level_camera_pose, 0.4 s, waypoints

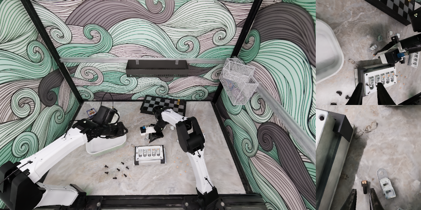R -39 817 474, -47 84 -26, -34 10 94, 19. L -177 653 425, 42 80 44, 89 -46 -1, 22. Camera 854, 1 72 69, 100 -1 0
R490704369453584474466510594019 L456663356542580544589454499022

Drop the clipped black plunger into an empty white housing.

R491706369452584476456501590021
